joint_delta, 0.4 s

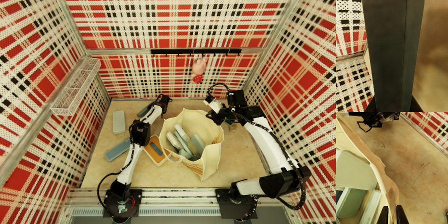R joints 13 81 88 -57 -20 -30, 345 -166 293, 50 47 -72, 74 -67 8, 9. L joints -22 154 139 -49 -52 30, 592 209 62, 53 62 -57, -37 -44 -82, 26. Camera -118 57 886, 63 0 -77, 0 -100 -1

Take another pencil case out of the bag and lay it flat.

R500500500500500500491 L507507503501495507474
